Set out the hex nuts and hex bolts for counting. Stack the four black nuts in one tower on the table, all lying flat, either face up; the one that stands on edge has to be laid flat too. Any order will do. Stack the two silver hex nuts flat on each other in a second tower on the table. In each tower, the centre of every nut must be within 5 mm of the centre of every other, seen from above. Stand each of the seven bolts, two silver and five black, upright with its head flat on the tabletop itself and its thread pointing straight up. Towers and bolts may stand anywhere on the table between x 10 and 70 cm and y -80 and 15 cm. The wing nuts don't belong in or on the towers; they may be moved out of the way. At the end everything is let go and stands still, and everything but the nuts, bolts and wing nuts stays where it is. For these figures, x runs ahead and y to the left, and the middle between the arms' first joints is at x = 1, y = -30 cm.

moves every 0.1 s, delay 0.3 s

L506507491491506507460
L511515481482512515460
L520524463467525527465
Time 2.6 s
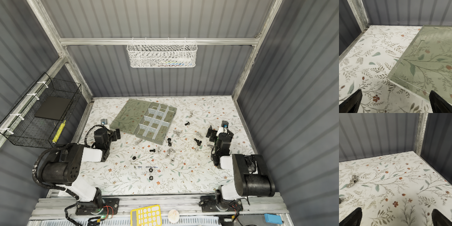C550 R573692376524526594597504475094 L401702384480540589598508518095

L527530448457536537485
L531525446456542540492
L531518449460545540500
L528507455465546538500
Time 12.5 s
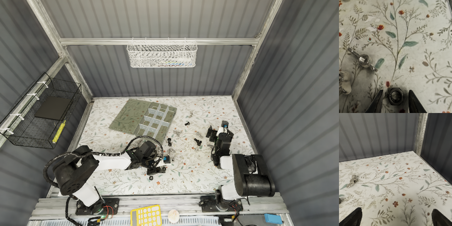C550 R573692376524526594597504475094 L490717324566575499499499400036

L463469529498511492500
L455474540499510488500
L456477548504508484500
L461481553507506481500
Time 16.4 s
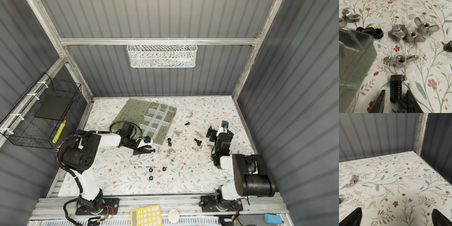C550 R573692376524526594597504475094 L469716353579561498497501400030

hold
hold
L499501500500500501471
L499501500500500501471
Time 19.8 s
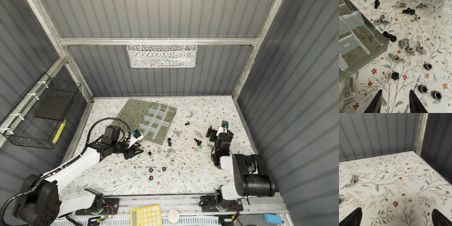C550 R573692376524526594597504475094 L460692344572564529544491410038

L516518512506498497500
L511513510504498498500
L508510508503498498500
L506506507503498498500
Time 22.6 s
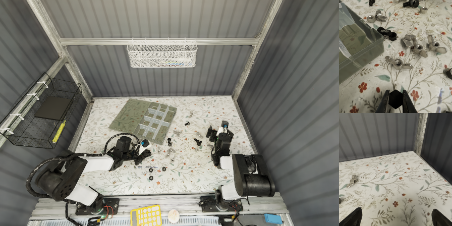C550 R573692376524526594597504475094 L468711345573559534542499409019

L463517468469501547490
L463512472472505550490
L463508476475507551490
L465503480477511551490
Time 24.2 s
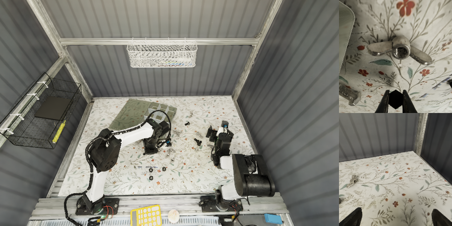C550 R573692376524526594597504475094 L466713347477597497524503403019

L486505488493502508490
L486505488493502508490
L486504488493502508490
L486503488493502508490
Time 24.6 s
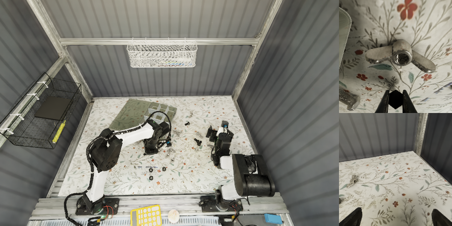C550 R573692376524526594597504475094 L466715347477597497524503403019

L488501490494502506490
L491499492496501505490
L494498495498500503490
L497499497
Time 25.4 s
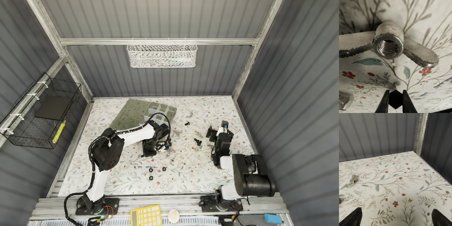C550 R573692376524526594597504475094 L462716345470595492522499402019

L501500501500500499514
L501500501500500499514
L501500501500500499512
hold
hold
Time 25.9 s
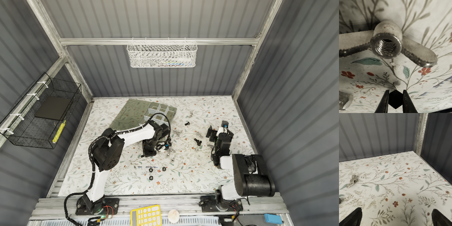C550 R573692376524526594597504475094 L462716344470595492522499402025

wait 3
L500491500500499497500
L499483500499498494500
L511479504499497473500
L521476508499495453500
L519471512504495442500
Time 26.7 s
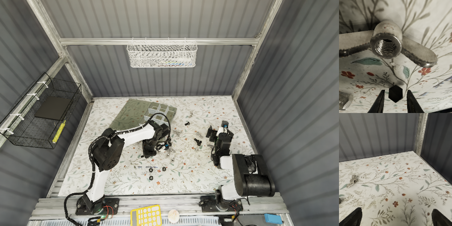C550 R573692376524526594597504475094 L462716344470595492522498402031

L519468518510497439500
L516468517516501440500
L514466518521504442500
L511463518528507444500
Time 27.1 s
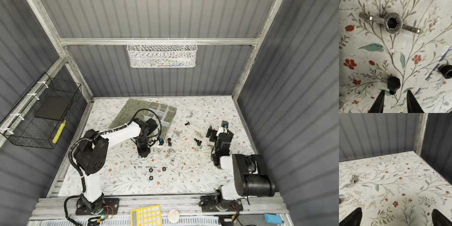C550 R573692376524526594597504475094 L460712344505599487529486405031

L509459519535508445500
L506460517539509450500
L503460516542510455500
L499478507529506469500
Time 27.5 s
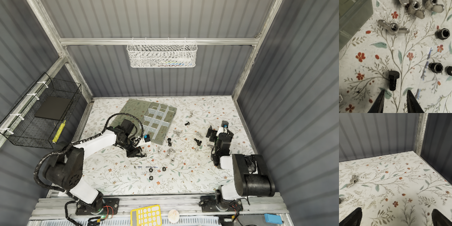C550 R573692376524526594597504475094 L456708343551586499527483405031

L494496497515502482500
L498496498510502490500
L502490503509502493500
L505484509510503493500
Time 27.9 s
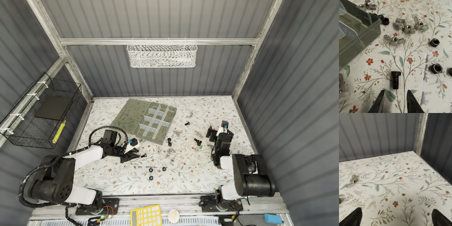C550 R573692376524526594597504475094 L452708342577562515524494403031

L505483509510503494500
L505484508509503494500
L505485508509503494500
L504486507508502495500
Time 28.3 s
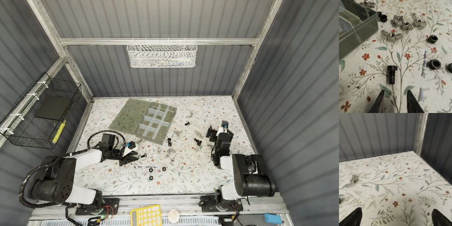C550 R573692376524526594597504475094 L451710340578560516525494403031

L503489505506501497500
L502493503503501498500
L501498501
hold
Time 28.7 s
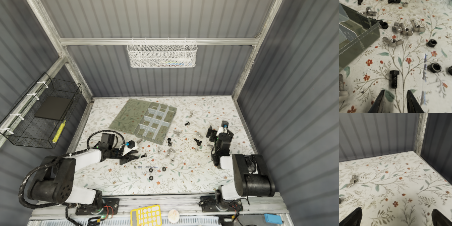C550 R573692376524526594597504475094 L452707342581556518523499403031

hold
L499502500
L499502500
L499502500
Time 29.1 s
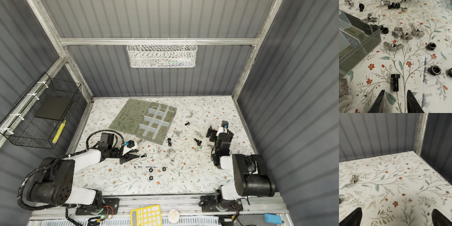C550 R573692376524526594597504475094 L452706342582554519522501402031

hold
hold
hold
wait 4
L502502511504494500500
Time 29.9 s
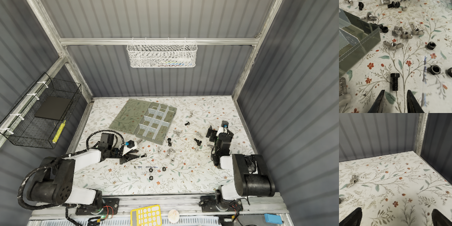C550 R573692376524526594597504475094 L452706342582554518522500402031

L504505521507489500500
L507513518507490500500
L510520510505493500500
L509522502501496501500
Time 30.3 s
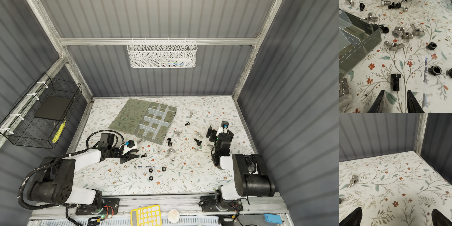C550 R573692376524526594597504475094 L452706343582554521524501403031

L507522497498497501500
L505518496497498502500
L503517494497499502500
L502511495
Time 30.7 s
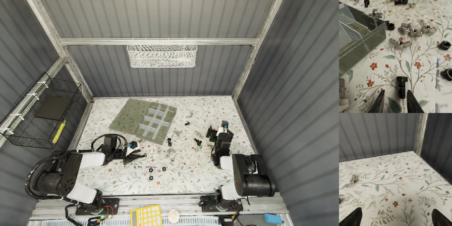C550 R573692376524526594597504475094 L455711345581553525528503404031

L501508496
L501505497
L501505497
L500505496
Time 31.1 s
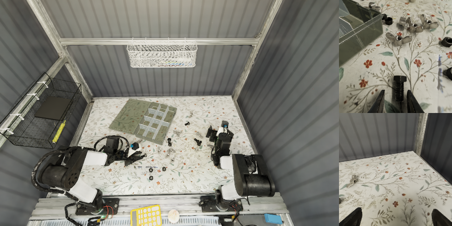C550 R573692376524526594597504475094 L456716344581555523527500404031

L500505496
L500504497
L500502499
hold
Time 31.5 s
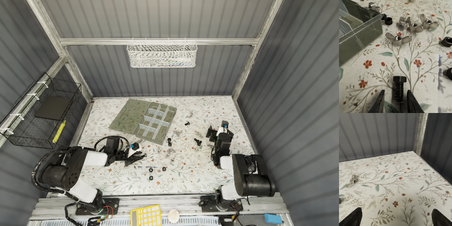C550 R573692376524526594597504475094 L456716344580555523527500404031

hold
hold
hold
L500500499500500500469
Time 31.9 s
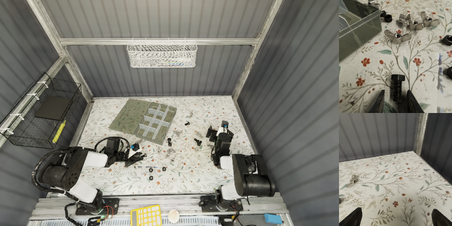C550 R573692376524526594597504475094 L456717343580556524529500404031

L500500499500500500469
L500500500500500500488
L500500500500500500489
L500499500500500500489
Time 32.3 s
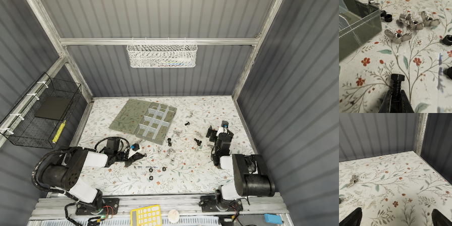C550 R573692376524526594597504475094 L456717343579556524529500404013

L500500500500500500489
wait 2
L499490494496500501490
L498481489492500502490
L491474474471492506490
L486471464452484509490
L482475466439474512490
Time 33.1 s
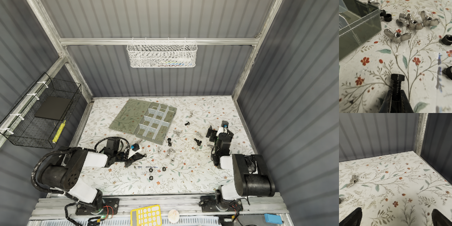C550 R573692376524526594597504475094 L456716342579557523529499404012

L480483467432466514490
L480491471432462518490
L480494476435460520490
L480499479438459524490
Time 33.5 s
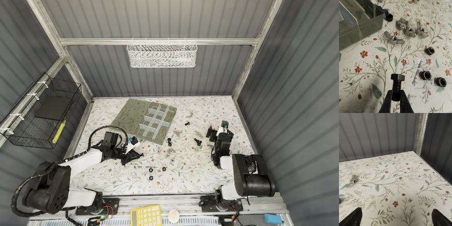C550 R573692376524526594597504475094 L453705339572568513544470415012

L479501479441458527490
L479501478443458531490
L479500478444458534490
L479501478447458538490
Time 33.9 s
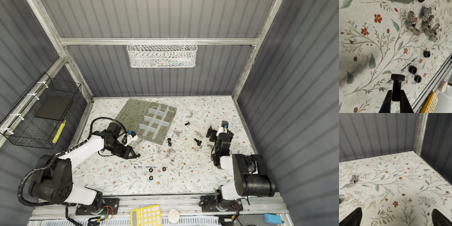C550 R573692376524526594597504475094 L449703336557582494575445464012

L479501477449459540490
L484506485460466535490
L489510494470473529490
L494514497483486517490
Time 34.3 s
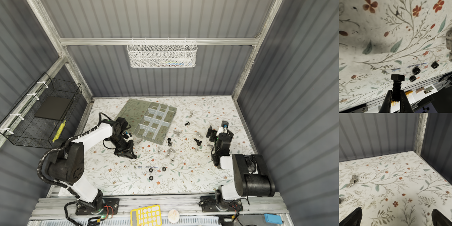C550 R573692376524526594597504475094 L445705336538588471592467521012

L496515497491496508490
L495511491493500504490
L495510488493501503490
L494506485492501503490
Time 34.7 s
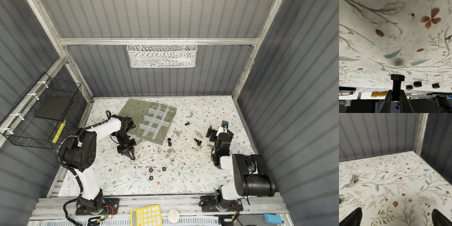C550 R573692376524526594597504475094 L444710337526587458588495547012

L494503485492501503490
L494502486492501503490
L494502486492501503490
L494502486492501503490
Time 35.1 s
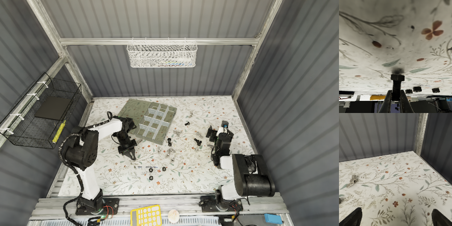C550 R573692376524526594597504475094 L444713338526587459588495547012

L494502486492501503490
L494502488493501503490
L495502492496501502490
L496502496
L498501499
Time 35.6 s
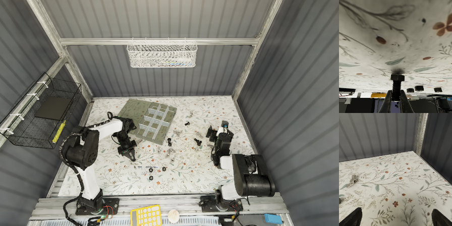C550 R573692376524526594597504475094 L444713336526586456588498547012

L498501502
L499501502
L499501503
L499501502
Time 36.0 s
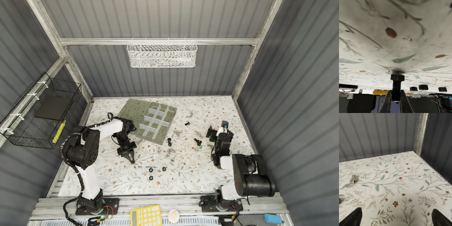C550 R573692376524526594597504475094 L443713334525584452588501547012

L499501502
L499501502
L499501502
L500501502
L500501502
L499501502501500501520
L499501502501500501520
L500501502501500500517
L504496500
L505494499499498497500
L505494498498498497500
L505494498498499497500
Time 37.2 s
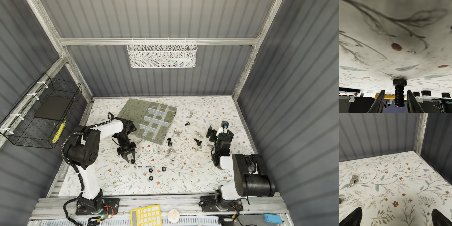C550 R573692376524526594597504475094 L441715335521586453589503545031

L505494498498499497500
L503483498
L502472498
L500457508507508499500
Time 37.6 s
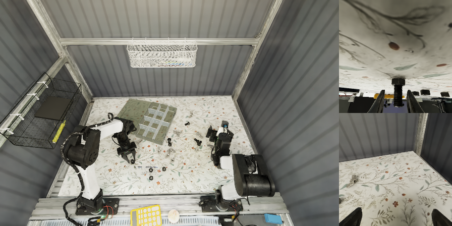C550 R573692376524526594597504475094 L442714335522585453589502545031

L498444516516517498500
L502452540533530496500
L505467556546540494500
L509485569553544497500
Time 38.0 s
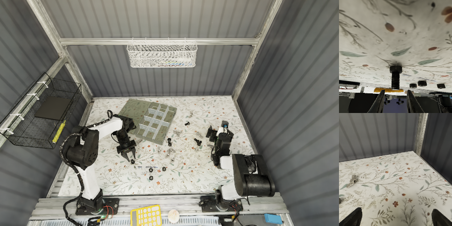C550 R573692376524526594597504475094 L443707336523585454590499544031

L513494581559544499500
L516495587562541501500
L517493587563539503500
L516493579559533504500
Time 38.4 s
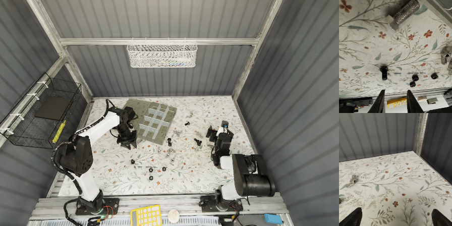C550 R573692376524526594597504475094 L446698350519596482598482507031

L517492574555528505500
L509504544535518504500
L501515517517509504500
L499507509510503503500
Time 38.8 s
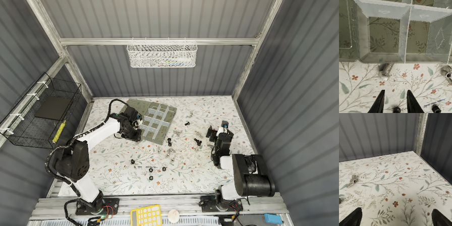C550 R573692376524526594597504475094 L449703365519596519593489464031

L501498511509501501500
L504490518511501500500
L504489519511501499500
L504489518511501499500
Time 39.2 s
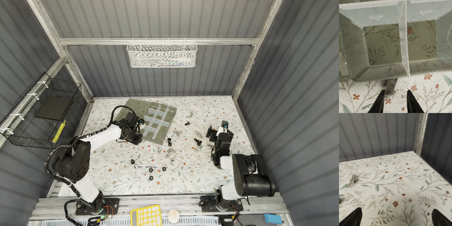C550 R573692376524526594597504475094 L449710366517595526588497453031

L504489517510501499500
L504490515509500499500
L503491512507500499500
L503493508505500499500
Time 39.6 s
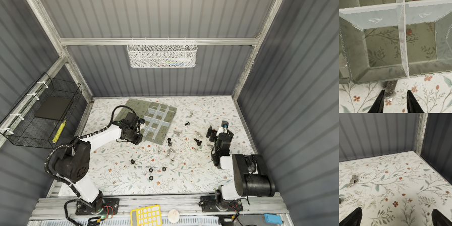C550 R573692376524526594597504475094 L449709367518594528588498453031

L502494505504500499500
L501496502
hold
hold
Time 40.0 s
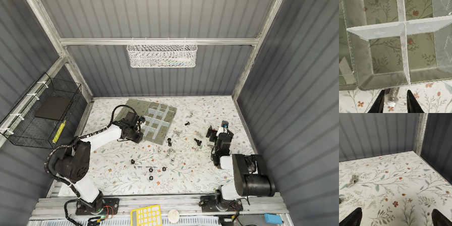C550 R573692376524526594597504475094 L450708370518592534588500452031

hold
hold
hold
L502507502500501500500
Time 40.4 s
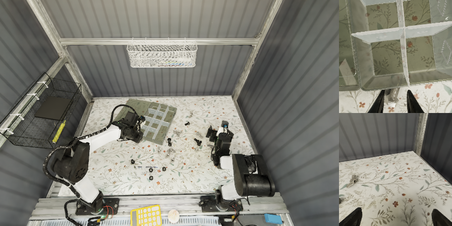C550 R573692376524526594597504475094 L450707371519592536588501452031

L504513505502501499500
L504519504
L503525503500501500500
L502525502
L501524501
L500521499498501501500
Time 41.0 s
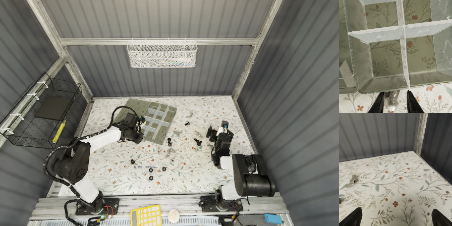C550 R573692376524526594597504475094 L450709371519591537588501452031

L500519499497500501500
L500516499497500501500
L499513499497500501500
L499511499
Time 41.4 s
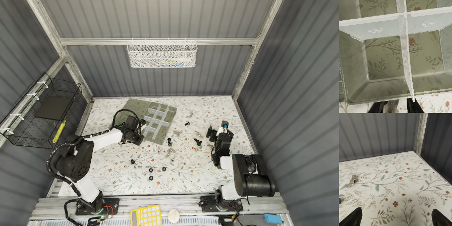C550 R573692376524526594597504475094 L450714371519591537587501452031

L499511499
L499510499
L499511499
L499509499
L500505500
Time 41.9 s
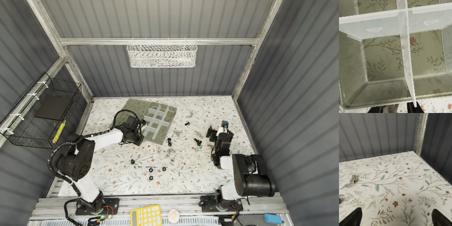C550 R573692376524526594597504475094 L451715371519591537587501451031

hold
hold
hold
L501499501500500500469
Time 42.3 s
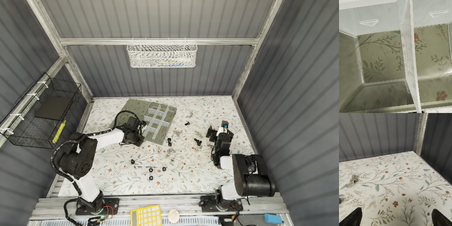C550 R573692376524526594597504475094 L450718370518592534587501451031

L501499501500500500469
L501499501500500500486
L500499501500500500486
L500499501500500500486
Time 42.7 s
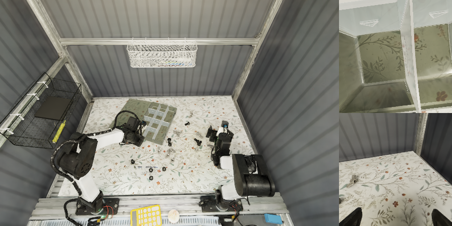C550 R573692376524526594597504475094 L450718370518592534587501451015

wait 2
L502491498500501500490
L503482496500502500490
L514480476500513500490
L527478458501523499490
L537478440502531498490
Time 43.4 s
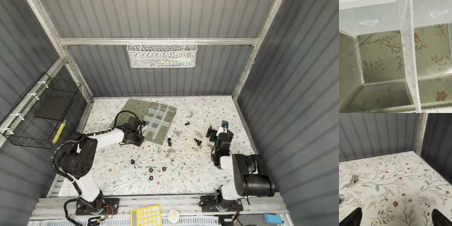C550 R573692376524526594597504475094 L450718370518593534587501451015

L539483430501533498490
L534490435501530498490
L530494444501525498490
L523499460502518497490
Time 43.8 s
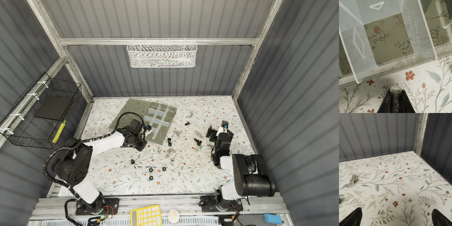C550 R573692376524526594597504475094 L459713358524592529575501434015

L518502471502513497490
L510506485502507497490
L506507494503504496490
L502508497502502497490
